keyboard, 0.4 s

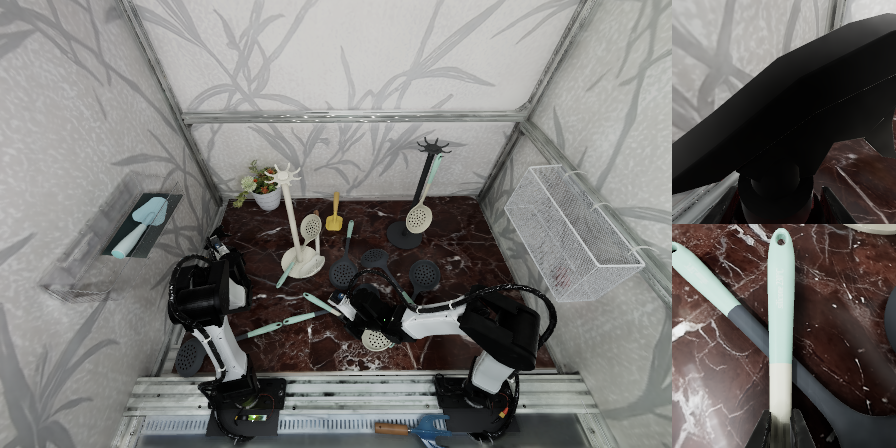R 14 851 329, -60 72 35, 51 0 86, 13. L -403 776 522, -62 19 76, 78 1 63, 49. Camera 869, -1 77 64, 100 1 0

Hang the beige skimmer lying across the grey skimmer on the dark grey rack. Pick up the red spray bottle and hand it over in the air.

R> d1 r14 s1 x13 L> d2 r14 s1 x41
